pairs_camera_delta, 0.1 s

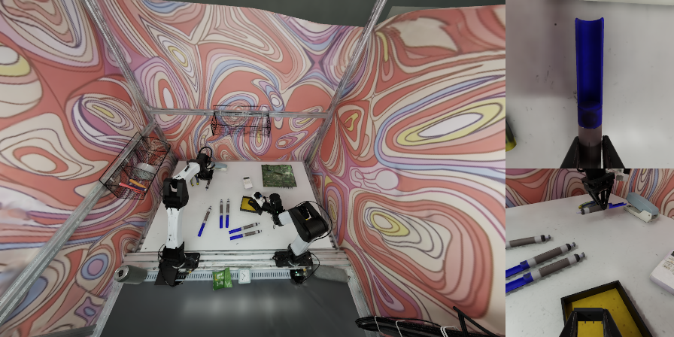R -13 213 908, -86 -15 50, 46 -65 60, 24. L -326 78 1072, 4 44 90, 100 2 -5, 18. Camera 921, 3 -66 -75

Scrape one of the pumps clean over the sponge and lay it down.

R: position x=+3 y=+5 z=+4 rotation rx=-1.0 ry=+1.1 rz=-0.2 grip=-24 | L: position x=-23 y=+17 z=+17 rotation rx=-0.6 ry=-1.3 rz=+3.8 grip=-18
